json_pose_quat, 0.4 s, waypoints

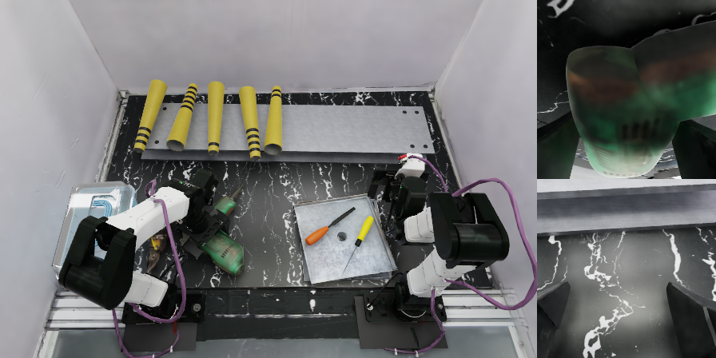R 359 -326 38, 93 -10 -35, -10 -99 1, 90. L 167 191 28, 0 -2 -100, 82 -58 1, 79. Camera -174 33 940, 51 1 -86, 0 -100 -1
{"right": {"position": [0.359, -0.326, 0.038], "rotation": [0.032, 0.819, -0.041, 0.571], "gripper": 0.090}, "left": {"position": [0.167, 0.191, 0.028], "rotation": [0.007, 0.888, 0.460, -0.004], "gripper": 0.079}}

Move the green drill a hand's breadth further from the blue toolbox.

{"left": {"position": [0.168, 0.194, 0.079], "rotation": [0.005, 0.889, 0.459, 0.003], "gripper": 0.038}}
